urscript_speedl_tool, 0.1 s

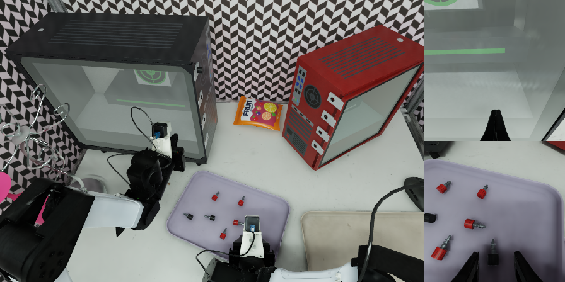R 47 697 229, 7 58 81, 100 -2 -7, 39. L -147 574 476, 21 12 97, 98 0 -21, 0. Camera 725, -6 78 62, 100 8 0

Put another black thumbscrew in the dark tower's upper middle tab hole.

speedl(in_tool([-0.017, 0.004, 0.016, -0.02, -0.01, -0.02]), a=5) # right
rq_move(150) # right
speedl(in_tool([0.003, -0.001, 0.023, 0.03, 0.01, 0.01]), a=5) # left
rq_move(255) # left
